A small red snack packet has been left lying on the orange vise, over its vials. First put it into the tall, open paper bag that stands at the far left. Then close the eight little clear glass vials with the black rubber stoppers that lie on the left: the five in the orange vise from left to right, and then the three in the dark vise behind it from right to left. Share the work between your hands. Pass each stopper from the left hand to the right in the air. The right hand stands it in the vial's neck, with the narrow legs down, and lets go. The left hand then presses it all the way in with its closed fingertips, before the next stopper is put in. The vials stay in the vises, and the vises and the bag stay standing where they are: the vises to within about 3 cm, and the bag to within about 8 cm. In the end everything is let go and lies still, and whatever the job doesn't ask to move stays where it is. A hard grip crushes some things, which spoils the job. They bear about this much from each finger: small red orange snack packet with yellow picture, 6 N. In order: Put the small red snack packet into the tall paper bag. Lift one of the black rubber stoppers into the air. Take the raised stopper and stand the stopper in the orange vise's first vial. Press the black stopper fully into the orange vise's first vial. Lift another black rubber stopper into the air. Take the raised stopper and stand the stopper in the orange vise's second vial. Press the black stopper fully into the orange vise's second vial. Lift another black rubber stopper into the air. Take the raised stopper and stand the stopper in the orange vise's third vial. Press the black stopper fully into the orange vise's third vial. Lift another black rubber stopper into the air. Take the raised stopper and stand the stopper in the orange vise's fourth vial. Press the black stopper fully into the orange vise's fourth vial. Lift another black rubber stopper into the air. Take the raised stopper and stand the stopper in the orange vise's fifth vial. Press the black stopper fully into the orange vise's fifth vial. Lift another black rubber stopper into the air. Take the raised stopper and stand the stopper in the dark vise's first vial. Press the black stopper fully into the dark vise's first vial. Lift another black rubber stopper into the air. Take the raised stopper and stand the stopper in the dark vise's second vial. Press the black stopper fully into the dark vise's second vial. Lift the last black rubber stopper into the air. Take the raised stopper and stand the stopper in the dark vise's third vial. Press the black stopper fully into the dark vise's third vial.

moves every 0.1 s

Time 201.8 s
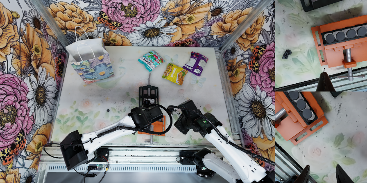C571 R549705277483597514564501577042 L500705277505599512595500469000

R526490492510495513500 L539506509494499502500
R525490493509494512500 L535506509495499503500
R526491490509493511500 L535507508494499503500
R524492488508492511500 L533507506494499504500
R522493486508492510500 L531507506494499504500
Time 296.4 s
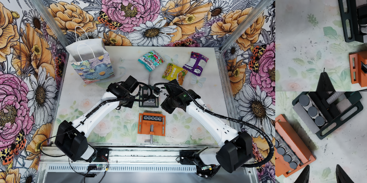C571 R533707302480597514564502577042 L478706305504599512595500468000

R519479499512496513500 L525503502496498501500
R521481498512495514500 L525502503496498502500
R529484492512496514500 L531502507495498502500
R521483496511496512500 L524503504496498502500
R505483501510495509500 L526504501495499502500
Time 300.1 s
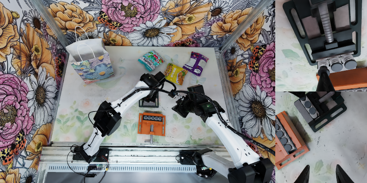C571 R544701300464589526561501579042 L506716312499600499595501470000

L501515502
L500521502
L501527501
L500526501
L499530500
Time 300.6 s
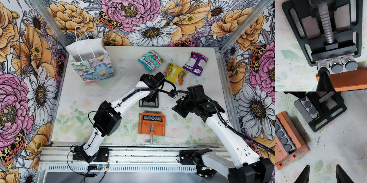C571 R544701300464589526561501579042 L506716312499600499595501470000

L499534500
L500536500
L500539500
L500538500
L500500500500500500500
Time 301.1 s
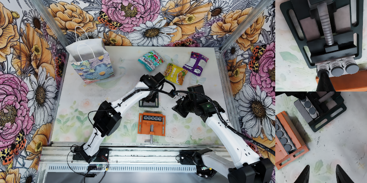C571 R544701300464589527561501579042 L506717312500600500595500470000

L500500500
L499500500
hold
hold
L500495501
L500489501
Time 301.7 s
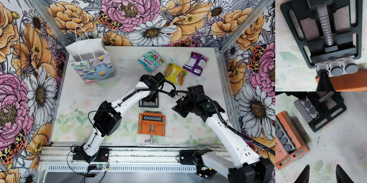C571 R544701300464589527561501579042 L507717312500600500595500470000

R504498497500500500540 L489480496504504498500
R507497494500500500540 L477475489508508496500
R508497494500500500531 L475474488509510495500
R510498492499500500512 L475465494515511491540
R511501491498500500506 L474466500518512489540
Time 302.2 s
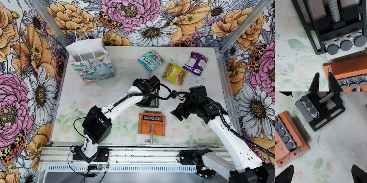C571 R546699299464589528561499580092 L498712305503600503593499462027

R512501491 L467476497517512491540
R511502489 L466478498518513491540
R510503488497499501500 L468478498519513490540
R509503487497499501500 L470479498518513491527
R509504486496499501500 L470477498519513491511
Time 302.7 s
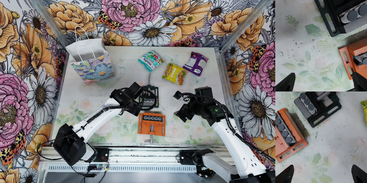C571 R550696298465589530561497579092 L482706299512598515587497451091

R509505486496499501500 L471478498518514491500
R509507486495499501500 L471481495517514492500
R507508488495499501500 L482484499514511493500
R504509490495499501500 L487486499512510494500
R501509491496499501500 L490489500511509494500
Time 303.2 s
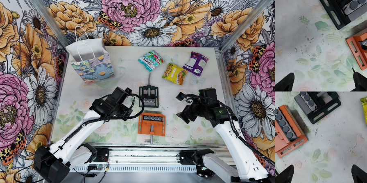C571 R552695296465589530561498579092 L471702296520594526581499441092

R500509492496499502500 L487491498510508494500
R500509493496499502500 L489489499510508494500
R500510493496499502500 L493489500509507495500
R500508494496499501500 L495491501508507495500
R500505497 L495493500508506496500
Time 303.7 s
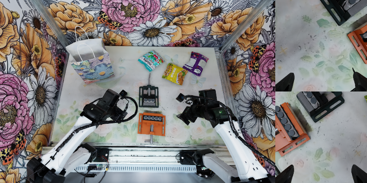C571 R552696294464589527560500580092 L466700294525592529577499436092

R500502499 L495492500508505496500
R500502500 L495491500508505496500
R500502500 L496491502507504496500
R500502500 L498494502506504496500
L500496502505503497500
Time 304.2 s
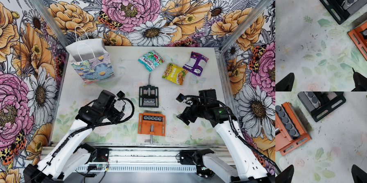C571 R552697294463589526560501580092 L464699293527591531575500434092

L501497501505503497500
L501495502505502497500
L501495503505502497500
L502495504505501497500
L502497504504501498500
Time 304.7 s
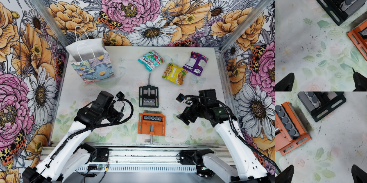C571 R552697294463589526560502580092 L464698293529590533574501433092

L502499502
hold
hold
hold
hold
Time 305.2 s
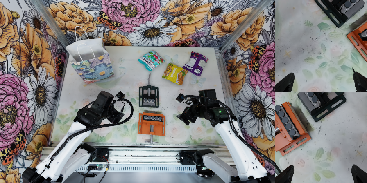C571 R552697294463589526560502580092 L464698294530589535574501432092

hold
hold
hold
hold
hold
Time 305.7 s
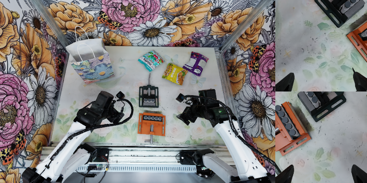C571 R552697294463589526560502580092 L464698294530589535574501432092

hold
hold
hold
hold
hold
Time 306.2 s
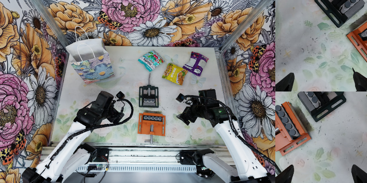C571 R552697294463589526560502580092 L464698294530589535574501432092

done
